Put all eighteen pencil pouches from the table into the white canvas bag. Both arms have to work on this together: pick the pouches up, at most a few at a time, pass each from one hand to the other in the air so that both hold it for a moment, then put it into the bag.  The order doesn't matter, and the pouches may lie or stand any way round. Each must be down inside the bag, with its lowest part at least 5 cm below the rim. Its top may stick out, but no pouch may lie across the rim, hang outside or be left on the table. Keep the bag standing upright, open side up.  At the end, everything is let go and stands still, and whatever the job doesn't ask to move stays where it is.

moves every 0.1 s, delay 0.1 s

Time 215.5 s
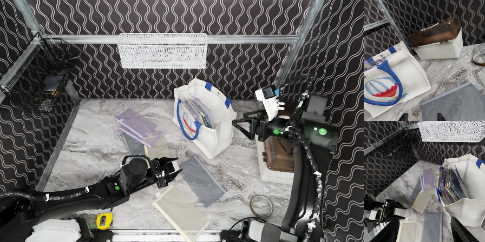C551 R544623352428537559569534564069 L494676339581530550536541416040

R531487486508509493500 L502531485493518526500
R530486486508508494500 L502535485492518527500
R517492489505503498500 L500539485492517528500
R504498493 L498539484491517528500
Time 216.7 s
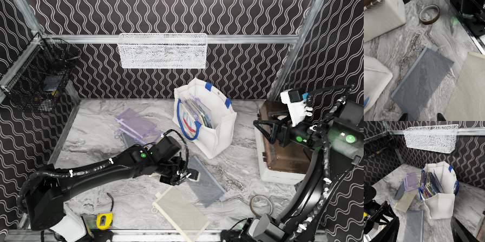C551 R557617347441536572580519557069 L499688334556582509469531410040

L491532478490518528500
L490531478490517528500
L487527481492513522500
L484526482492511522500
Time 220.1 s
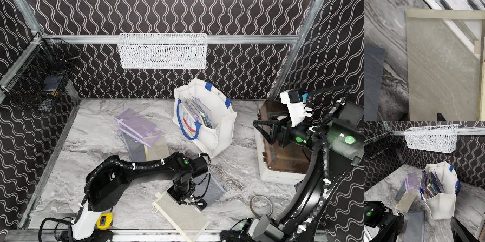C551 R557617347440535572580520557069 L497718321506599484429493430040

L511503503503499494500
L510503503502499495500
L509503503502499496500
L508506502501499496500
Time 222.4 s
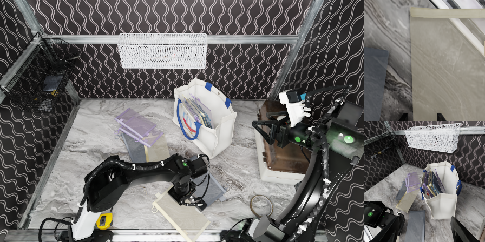C551 R555618347438536569578521559069 L498719322509599486429497430040

R466515491492491499500 L508515501
R466514491492492498500 L508515502501499498461
R467514492492493499500 L508515502501499498461
R468515494492493499500 L506515501501499499483
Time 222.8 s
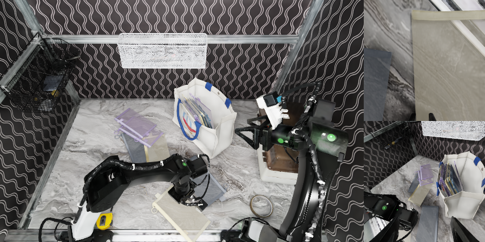C551 R542624345429543555569527567069 L499719322512598487429499430015

R469515495492494499500 L502515499500499501490
R469514496492494499500 L502501500500499501490
R469513497492494499500 L502486500500499501490
R470512497493495499500 L502472501
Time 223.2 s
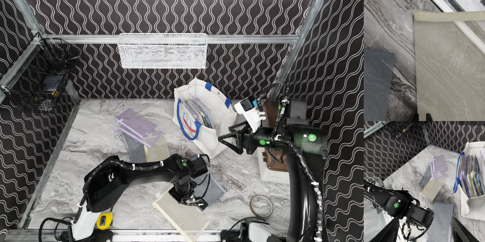C551 R529630342423548541560535572069 L499719322512598487429499429011

R469513498493494499500 L502459502
R469513498493494500500 L499451505
R469513499493494500500 L493447507
R480508503495498500500 L491453508502493494491
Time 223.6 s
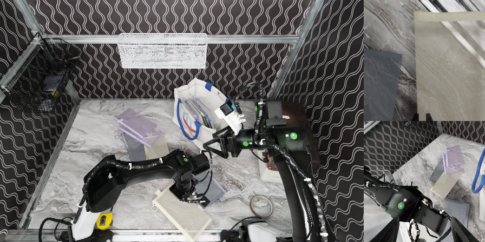C551 R518635339419552527551542575069 L500711322511598486429498430011

R491503506 L491460509503487488491
R500498507 L490468510504481484491
R501497504 L494473511504479481491
R501497503 L501474514504477478491
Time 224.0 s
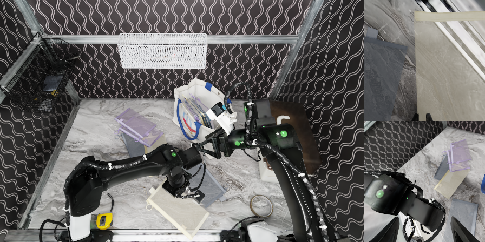C551 R514637339419553523550545574069 L494702323518598490436504423011

R501497503 L505474518505477476491
R501498502 L506472519505476475491
R501498501 L507470520506476474491
L507468520506476473491
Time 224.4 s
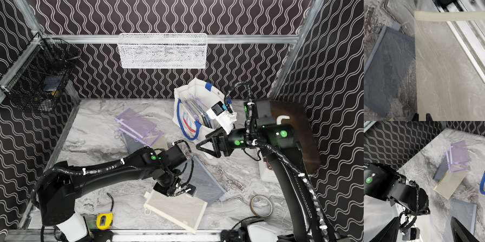C551 R514637340419553524551544574069 L490698325534594499455515412011

L507467521506476473491
L506467523506476473491
L506466524507476474491
L504466525507476474491
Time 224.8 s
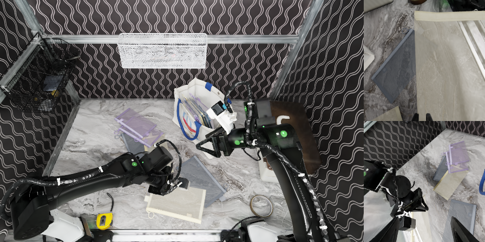C551 R514636340419553524551544574069 L487694327550586511479525405011

L503464526508475474491
L502463527508474474491
L501461527509474473491
L500460528509474473491
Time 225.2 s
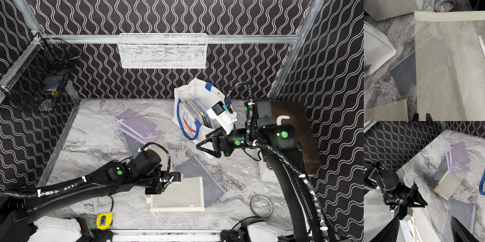C551 R514636340419553525551544574069 L484690330560576526504530405011

L499460528509474473491
L499458528509474472491
L498457527509474472491
L497456525509474472491
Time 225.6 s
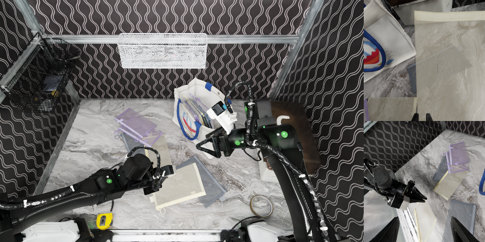C551 R514636340419553525551544574069 L481685334564563543530532410011

L496455525510474472491
L500460520509481476491
L499461519508482477491
L498462518508482478491
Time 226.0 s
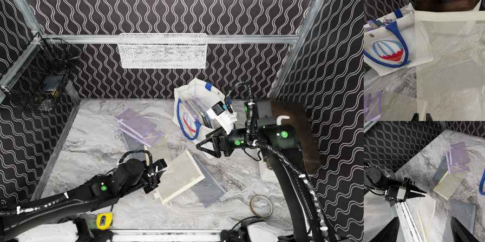C551 R514636340419553525551544574069 L479681338563551559551530420011

L497462516508483478491
L498465514507486481491
L498466513507487482491
L498467512507488483491
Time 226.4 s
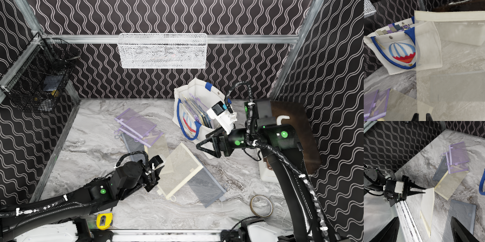C551 R514636340419553525551544574069 L478678340559543568563527427011

L497468511507488483491
L496467512507487482491
L496467511507488482491
L497470509506490484491
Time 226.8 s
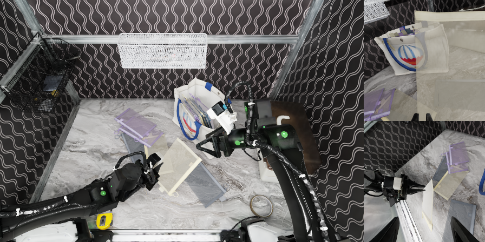C551 R514636340419553525551544574069 L477676342556538574571524434011

L499472508506493486491
L500474507505495488491
L501475506505496489491
L501477505505496490491
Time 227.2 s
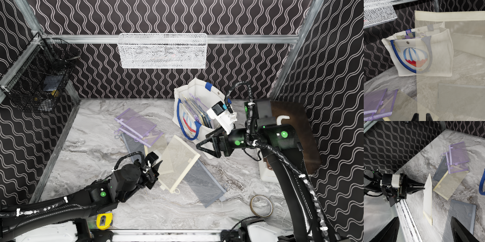C551 R514636340419553525551544574069 L477674343554535576575522437011

L501477505505496490491
L501478504504497491491
L501483503503498493491
L501488502502499495491
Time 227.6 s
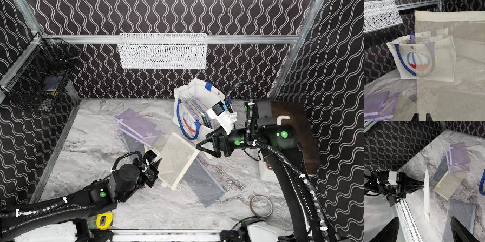C551 R514636340419553525551544574069 L477671344554530579577519440011

L502493501
L502496500
L501498500
hold
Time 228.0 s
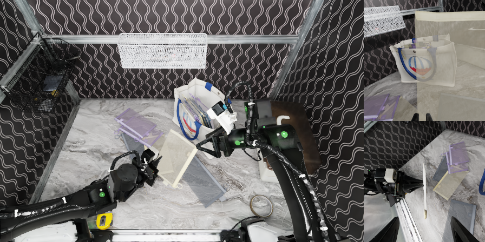C551 R514636340419553525551544574069 L477669344554527580579517441011

hold
R488508504
R476515507
R466520511
R464517517504502501500
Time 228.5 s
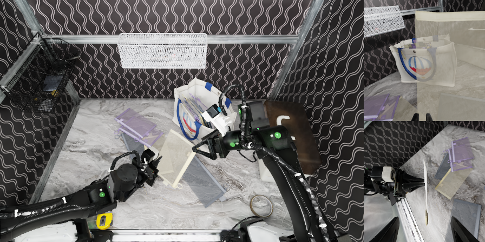C551 R510641339419555521550546573069 L477669344554527580579517441011

R464513522506503501500
R464512525506504502500
R475506522505504502460
R486500518505504502460 L500502499
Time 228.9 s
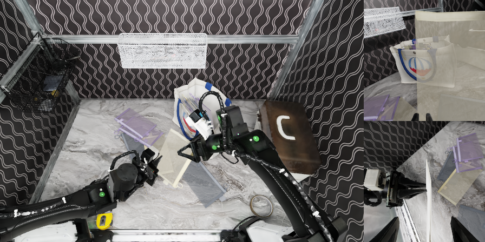C551 R499648341419555519549546574060 L477668344554526580579517441011

R495493514505504502460 L500502499
R496492509505502502469 L500502500
R497494507504502501479
R497495506504501501500
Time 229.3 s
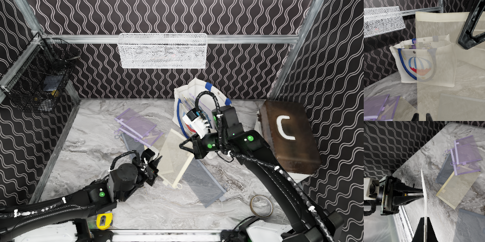C551 R497649344419555522551546573002 L477668344554527580579517441011

R497495505504501501500
R497495505504501501500
R498495505504500501498
R498495505504500501498
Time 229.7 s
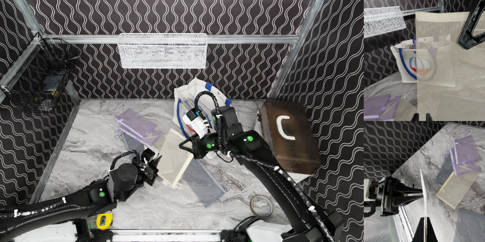C551 R497649344420555523552546572002 L476668344553526580579518442011

R498495504504500501498
R499495504504500501498 L501501499
R499496504504500501498 L501501498
R499496504503500501498 L502502498
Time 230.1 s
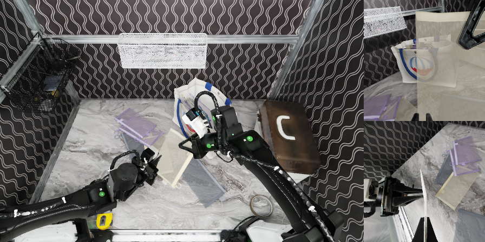C551 R496649344419555523552546572002 L476668345553526581579518442011

R499496503503500501498 L502502498500501500524
R499496503503500501498 L502502498499501500524
R500497502 L502502498499502500518
R501502497 L500502499
R501502497 L500502499
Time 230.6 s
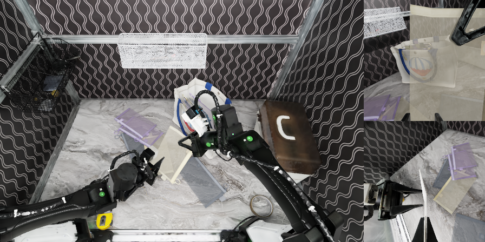C551 R496647346419552526552543574002 L477668344554526580579518441034

R501502497 L500502499
R504489501501501498498 L493499487
R506476505504503497498 L486497476
R508464508507505496498 L489502475495496500507
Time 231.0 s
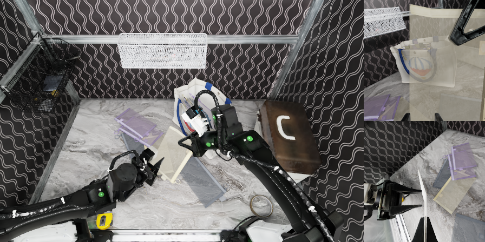C551 R496646346419552527552542575002 L476667343555526579578517440034

R510460510508506495498 L493513482490490501507
R513469507504507493498 L496526497484482503500
R515478506501507491498 L496522505482477502500
R515482506500507490498 L497518508481475500500
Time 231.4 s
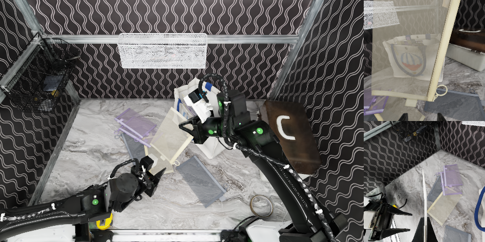C551 R497628351420546539555529578002 L479669334556534576578509439040

R516482506500508490498 L497515508482474499500
R518482508500508490498 L499517508482473499500
R519483510501509490498 L499521507482474500500
R521487514501509490498 L499523506482474501500
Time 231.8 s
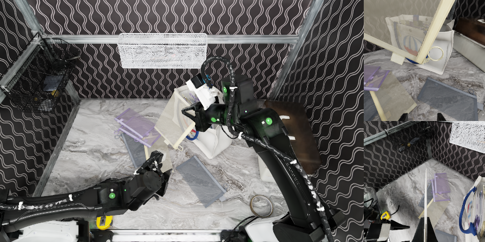C551 R499615356425544549561519577002 L484673334543550575588495453040

R522490516501509490498 L498522505482475501500
R525493519501509490498 L499521505482475501500
R525495521501508490498 L499521504482476501500
R526500523501508490498 L499522503481477501500
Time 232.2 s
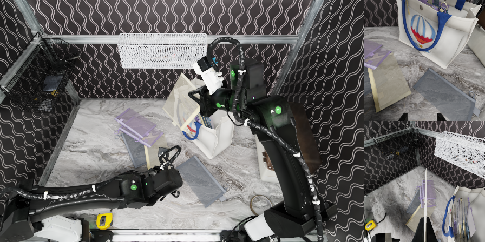C551 R505605363432541561569508572002 L489678334529565570595485474040

R526503525500507491498 L498523502481478502500
R526509526500506492498 L497522502481478503500
R526510528500506492498 L496522504481478503500
R525513528500505493498 L496522503481478504500
